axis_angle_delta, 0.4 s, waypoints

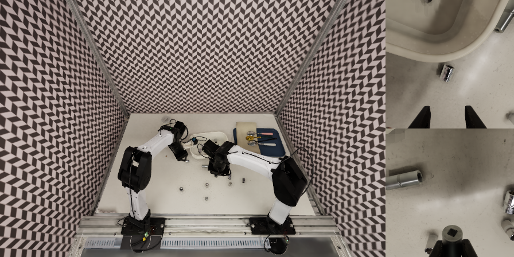R 235 -59 69, 3 5 -100, -24 -97 -5, 17. L 331 126 69, -2 -22 -97, -87 -47 12, 35. Camera -111 55 882, 63 1 -78, 0 -100 -2

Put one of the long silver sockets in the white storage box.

right position: 9.0 1.0 10.0; rotation: 0.43 -0.90 0.06 9.5; gripper: 0.0
left position: 0.8 -0.8 -2.4; rotation: -0.40 -0.40 -0.83 24.3; gripper: 3.5
